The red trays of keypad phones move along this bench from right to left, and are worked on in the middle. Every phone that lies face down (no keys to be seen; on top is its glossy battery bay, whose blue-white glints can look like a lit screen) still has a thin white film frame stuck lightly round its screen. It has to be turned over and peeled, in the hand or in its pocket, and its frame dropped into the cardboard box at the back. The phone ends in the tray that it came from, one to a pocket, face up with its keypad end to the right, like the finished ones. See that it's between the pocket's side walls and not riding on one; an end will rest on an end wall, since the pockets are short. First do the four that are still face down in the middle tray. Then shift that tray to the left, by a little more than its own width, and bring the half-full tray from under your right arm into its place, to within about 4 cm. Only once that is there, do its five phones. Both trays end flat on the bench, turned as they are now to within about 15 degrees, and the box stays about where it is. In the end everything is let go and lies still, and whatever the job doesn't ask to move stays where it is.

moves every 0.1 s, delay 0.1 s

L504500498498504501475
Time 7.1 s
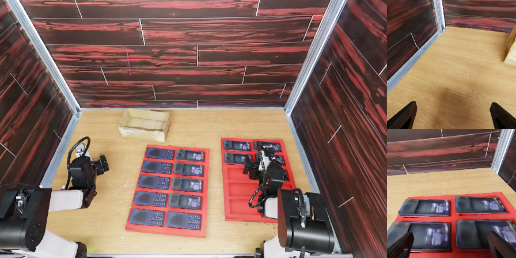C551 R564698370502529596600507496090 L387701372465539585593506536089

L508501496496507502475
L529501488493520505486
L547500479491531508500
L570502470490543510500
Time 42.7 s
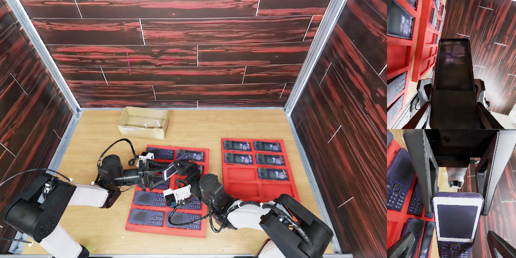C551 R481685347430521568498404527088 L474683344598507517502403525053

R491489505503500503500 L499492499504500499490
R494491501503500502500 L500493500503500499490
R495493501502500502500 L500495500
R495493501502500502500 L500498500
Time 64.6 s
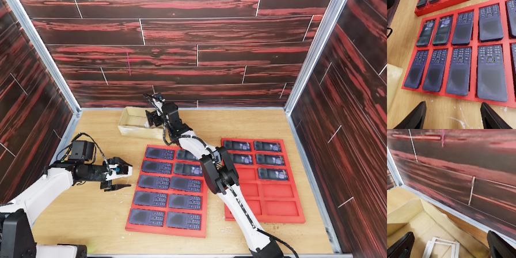C551 R452687431446521581583501555088 L438691346572565525504533406065

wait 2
R500498500
R500496500
R501484500503500501500
R501473500504500502500
R511470492502501500500
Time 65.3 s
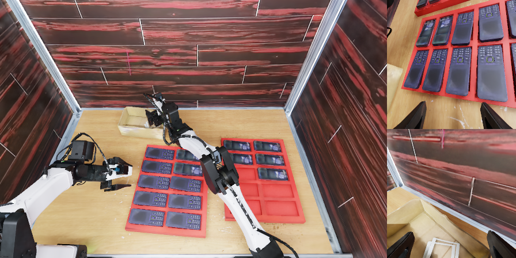C551 R452685431446520582583501555088 L438691346572565525504533406065

R520471484499501498500
R541484469493503495500 L504501502498500500500
R557494461489504493500 L508502504496500499500
R570506455487506492500 L526508513491502499500
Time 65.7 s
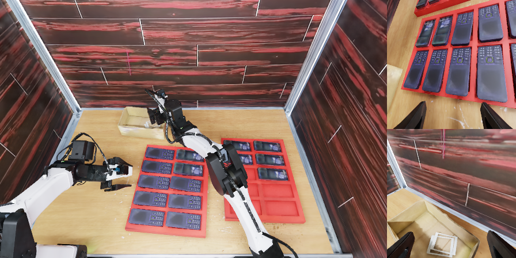C551 R459677423447524581584501554088 L439691345572565524503532405065

R574511454488506492500 L541514523486504499500
R573518450488507493500 L560519535484504500500
R570522448488507493500 L568522541484503501500
R569522448490507494500 L572523543487501501500
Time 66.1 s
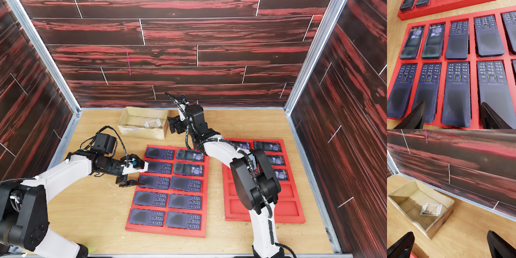C551 R484675406455536582588501548088 L454697350574567508494517402065

R570521448491508495500 L572523544489499501500
R572521448492509496500 L559519538493498501500
R572521448493510497500 L547516533495497501500
R570521448494511497500 L526510523498496500500
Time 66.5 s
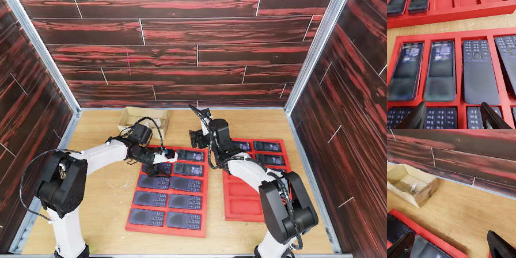C551 R508676388465541584592501539088 L477704361573569496489506401065

R570523447495512498500 L512506516499496500500
R565524450496512499500 L504505510
R560524453497513499500 L502504509
R542523467496509499500 L502504509
